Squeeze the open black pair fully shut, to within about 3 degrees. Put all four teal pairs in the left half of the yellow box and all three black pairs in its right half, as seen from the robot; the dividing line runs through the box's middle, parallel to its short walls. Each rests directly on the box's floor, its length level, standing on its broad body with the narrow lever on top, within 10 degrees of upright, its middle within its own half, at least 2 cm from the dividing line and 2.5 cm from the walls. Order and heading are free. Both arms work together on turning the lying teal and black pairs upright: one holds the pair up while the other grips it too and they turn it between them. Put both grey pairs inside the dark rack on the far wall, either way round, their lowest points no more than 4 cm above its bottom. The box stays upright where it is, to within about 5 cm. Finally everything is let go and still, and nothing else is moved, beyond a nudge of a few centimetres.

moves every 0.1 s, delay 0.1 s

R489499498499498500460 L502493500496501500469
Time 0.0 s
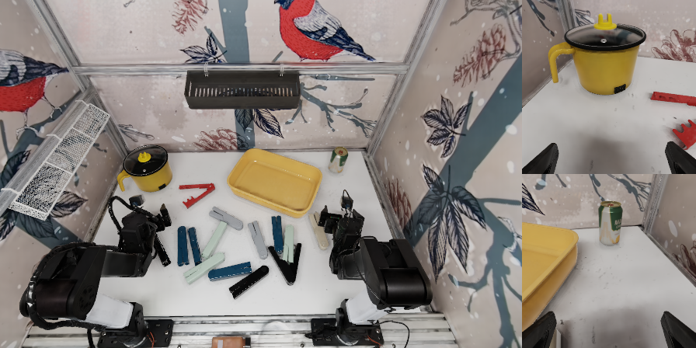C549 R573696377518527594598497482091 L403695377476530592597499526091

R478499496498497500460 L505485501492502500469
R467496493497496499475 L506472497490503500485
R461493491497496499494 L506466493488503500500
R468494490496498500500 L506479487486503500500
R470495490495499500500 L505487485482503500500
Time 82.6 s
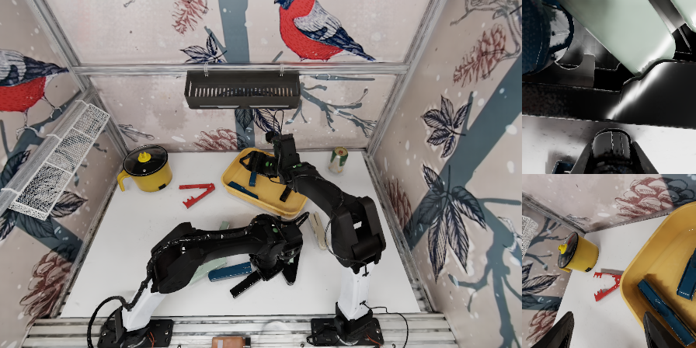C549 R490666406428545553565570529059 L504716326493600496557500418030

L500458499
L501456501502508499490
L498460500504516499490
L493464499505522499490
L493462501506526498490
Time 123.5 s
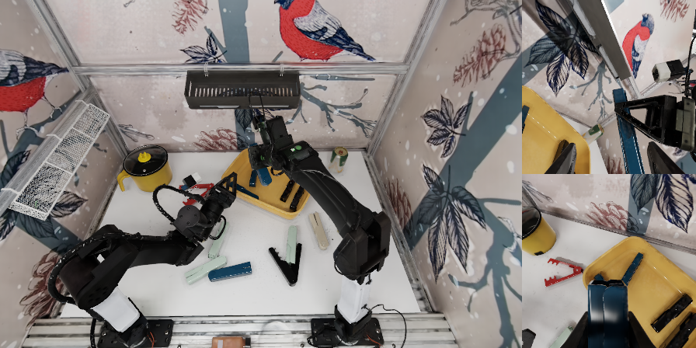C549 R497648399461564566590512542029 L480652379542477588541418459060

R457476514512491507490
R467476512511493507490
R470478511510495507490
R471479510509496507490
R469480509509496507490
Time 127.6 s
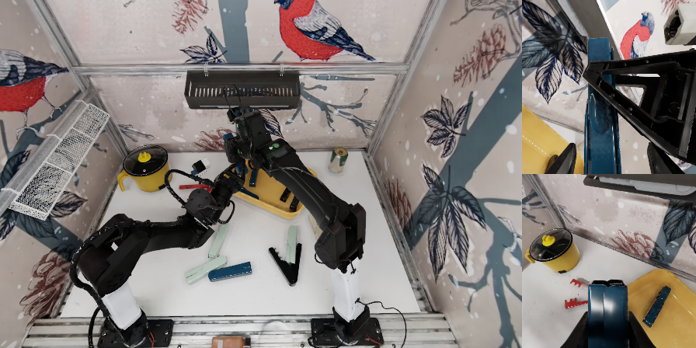C549 R478642403449552569584513553029 L486647390542475587540419457056

L499505505499499500479
L499505505499499500487
L499503504499500500486
L500499501500500499492
L500498500500500499481
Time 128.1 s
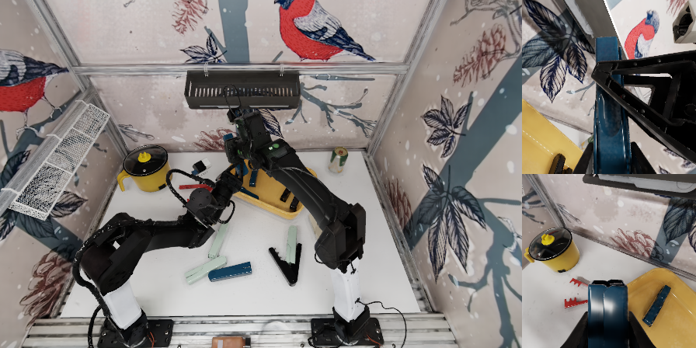C549 R478642403449552569584512553029 L486649391542477588542419459027

L500498500500500499482
R501498501499498503490 L501498499499499502483
R503498502498497505490 L503498498498498504483
R502498502496493510490 L502498498496493509490
R499497498493488514490 L500498498493489514490
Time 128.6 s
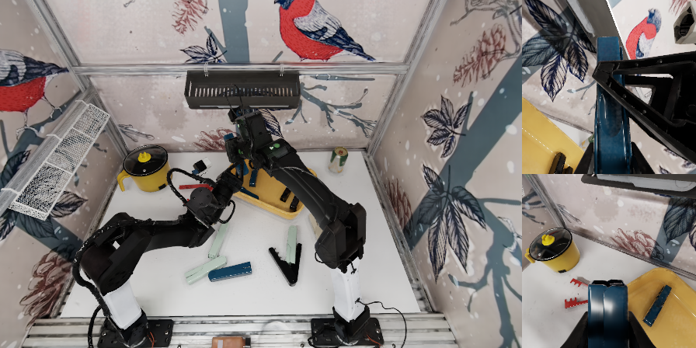C549 R479643404448552568584515553029 L486650392541479589543419461026

R497494497492486518490 L498495497492486518490
R495490495492485520490 L496492496493485520490
R495489495492484521490 L495492496493484520490
R494489494492484521490 L495491495493484520490
R494489494492484521490 L494491495493484521490
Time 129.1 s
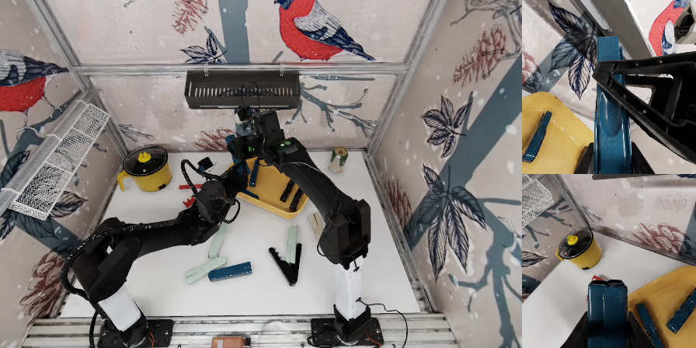C549 R479644404429547553570537561029 L487652393530497595563425478026

R493490495491484521490 L493492494492484521490
R493492495491484521490 L492493494492483521490
R492494496490483522490 L490496494491483522490
R492499498489483521490 L489500494490482522490
R492502499488483521490 L489503495490482522490
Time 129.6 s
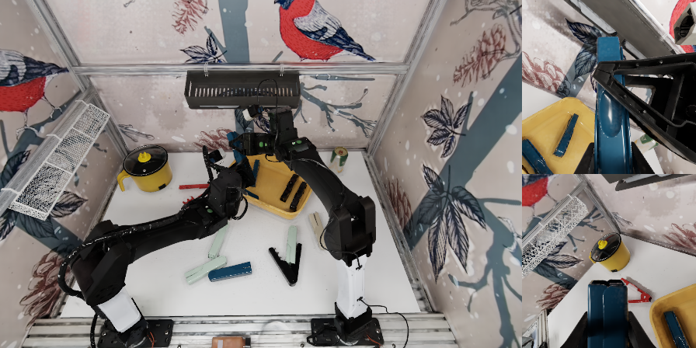C549 R480640403412532535548558566029 L488649392513512598581441496026

R492505499488483520490 L491505496490482521490
R493506499488483519490 L492506495490482520490
R495505500489485518490 L492504495491483519490
R495504499490486516490 L492503493492485517490
R495504499493490511522 L492503493495489512490
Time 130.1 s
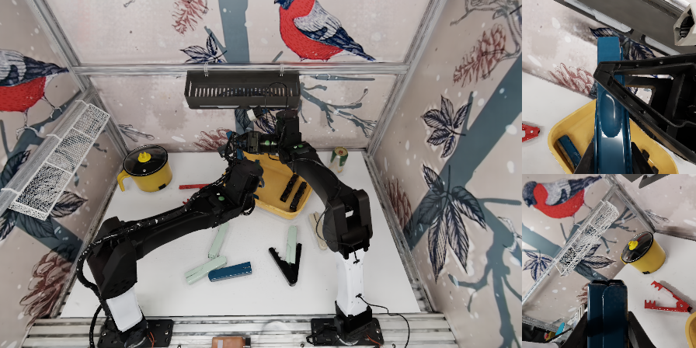C549 R479640403402511516519574564029 L487649393491525597591464517026

R495505500495494506522 L492503493498492507490
R496505500497496503515 L493503493499495504490
R497505500499497501500 L494503495500496504490
R501507501 L495502495500496503490
R506508501 L496501496500497503490
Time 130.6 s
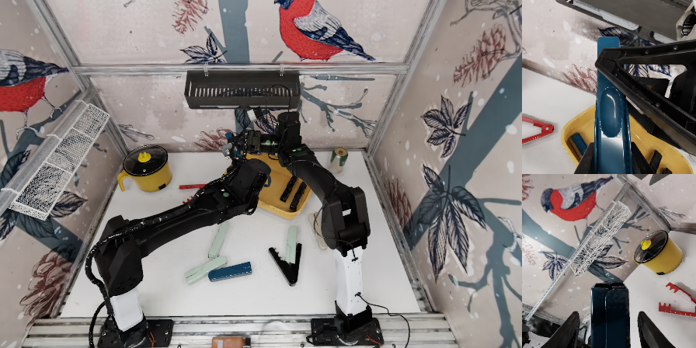C549 R478639403401505510510578562049 L486649392485527595592469524026

R514507501 L487501498499498503490
R521506500 L479501501
R533499498501501499500 L468497508495503503490
R541489495504501498500 L460489513492507504490
R541474483509501496511 L467486524491511503490
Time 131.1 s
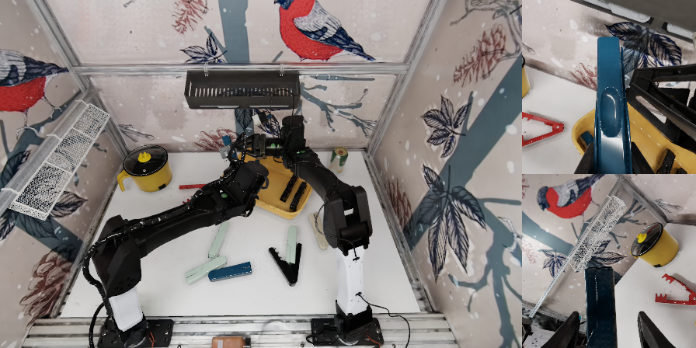C549 R484645404401506509511581558049 L481652393482530594593475526026

R537463472512500494511 L480492528489514504490
R532462465513499493506 L495502530488516504490
R525473458511498492500 L508514529487517505490
R520484454510497490500 L513529529486517506490
R517491452508497489500 L515538527485517507490
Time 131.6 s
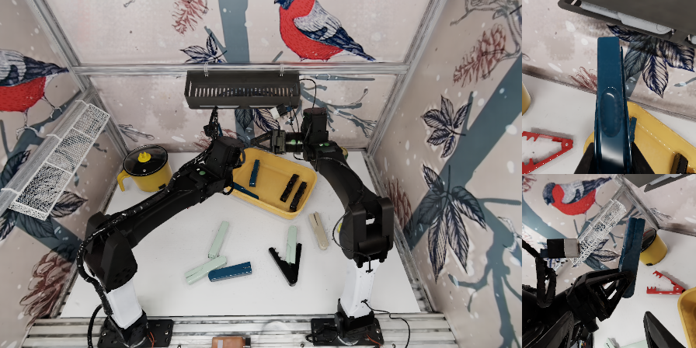C549 R498633396402512513517572567060 L472649405490540591596480520026

R513501450508497488500 L515539525485517507490
R510509449508498488500 L514534523486516506490
R506514449508498487500 L514530522488516505490
R505511464506499490500 L511521514491512503490
R500513465508497489500 L511524513491512503490
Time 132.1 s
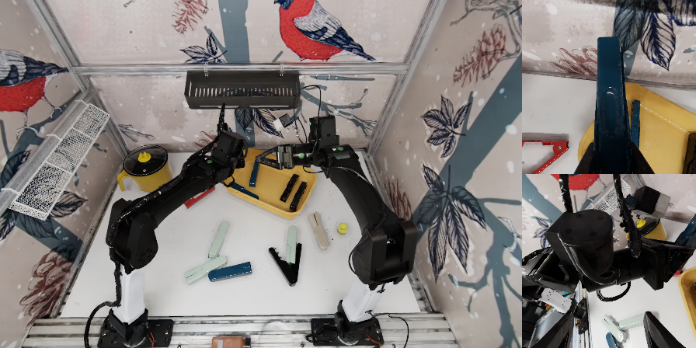C549 R502633378403523511524563574060 L476664415499555584599491507026

R499518463509496488500 L511527514490513503490
R498524457509496486500 L512532518489514503490
R498525455510495486500 L510538518488514504490
R498526457512494485500 L510541516487514505490
R498528460512494485500 L511541513487514505490
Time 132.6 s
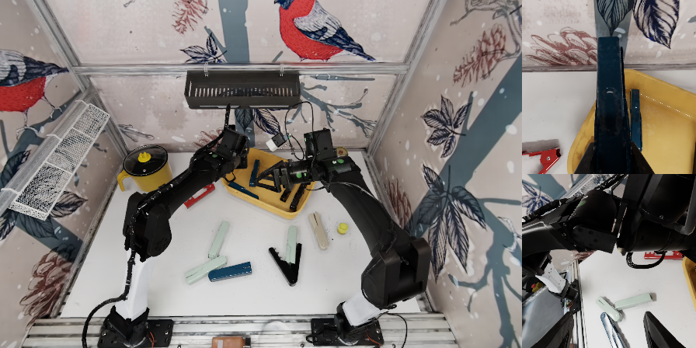C549 R500640364407535509527552581060 L480675421506565576600495496026

R497532463512493485500 L511540511487515505490
R497535465511492484500 L509540509487515504490
R498532469511492485500 L507537507487514504490
R499534471512491485500 L505535505489511503490
R499536472512490485500 L505534503491509502490
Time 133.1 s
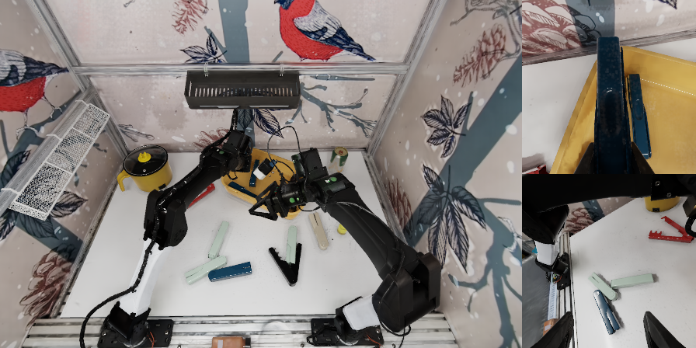C549 R497653350414550505526538589060 L483690427511576564598500483026

R499532475511491486500 L504530501493508502490
R499533476511490486500 L503519501495506500490
R499535477511488485500 L501509502497504499490
R500530481510489487500 L500502502499503498490
R500532482511488487500 L500499503500503498490
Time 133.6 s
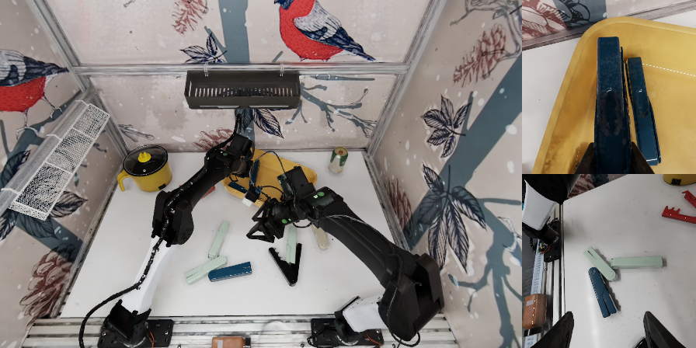C549 R495666341423564500519524595060 L485698426512581558597501477026

R500537482510487486500 L500501503
R500533484509488487500 L499501503
R499535487509486487500 L499500503
R498540489510485486500 L500500502
R499536491507487488500
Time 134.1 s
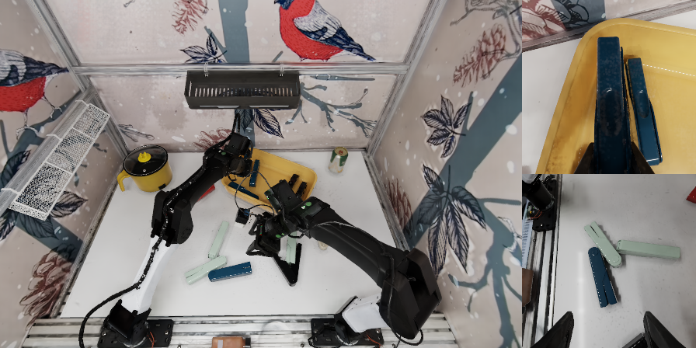C549 R494678335433574496507512599060 L484698427514581557597500475026

R500535491507487488500 L502500500
R500530494507487490500 L502499499
R499530493507487490500 L501498500
R501525493505489492500 L501498500
R502521495504491493500 L501497499
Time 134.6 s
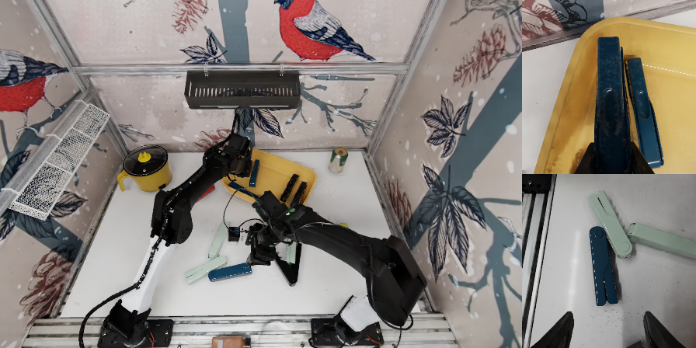C549 R492690332444583492493504600060 L484699427515581557597500475026

R502518496503492494500 L501497499
R501517496502493495500 L501497500
R501517494501493495500 L501497500
R502515494501494495500 L500496500
R502514494500494495500 L500496500
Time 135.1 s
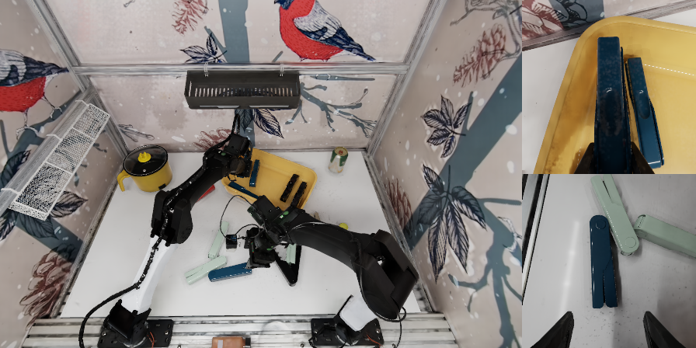C549 R491695332448585492486501599060 L484699427515581557597500475026

R502514494500494495500 L500497500
R503514494500495495500 L500497500
R503511494500496496500 L499497500
R503508494500497497500 L499497500
R504506494499497497500 L500497500
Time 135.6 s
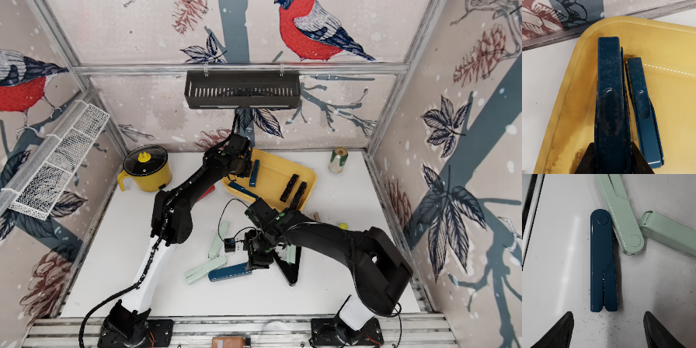C549 R491698331450586491483500599060 L484699427515581557597500475026

R504506494499497497500 L500497500
R504505494499497497500 L500497500
R504505494499497497500 L499497500
R504505494498498497500 L499497500
R504505495498499497500 L499497500
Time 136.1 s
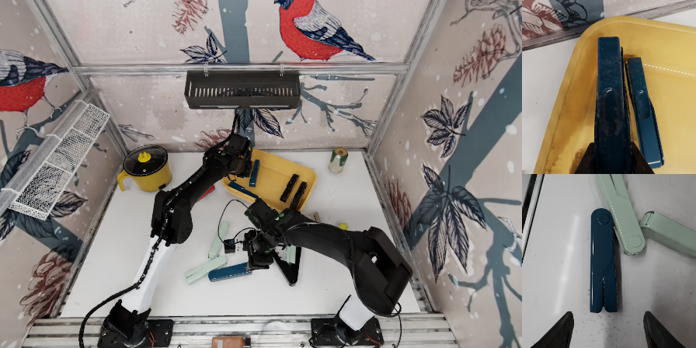C549 R491699331451587491481499598060 L484699427515581557597500475026

R504503496 L500497500
R502501498 L500497500
R501500499 L500497500
R501500500 L499497500
L499497500
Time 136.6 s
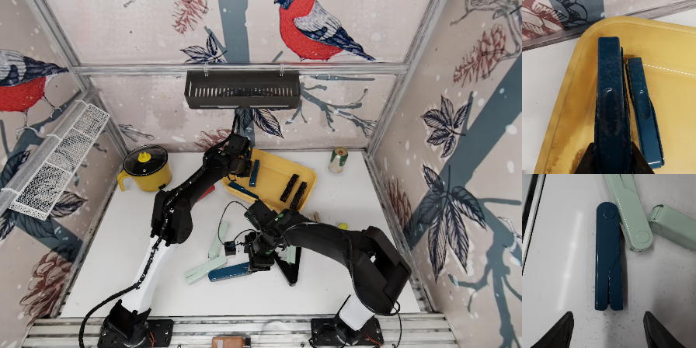C549 R492700330453588489480501598060 L484699427515581557597500475026

L500497500
L500498500
R496508500 L501506500
R493517499 L501515500
R490526499 L501525500
R488529500 L501532501
R486525503502501503500 L503533503501501500490
R485522505502502504500 L503530504
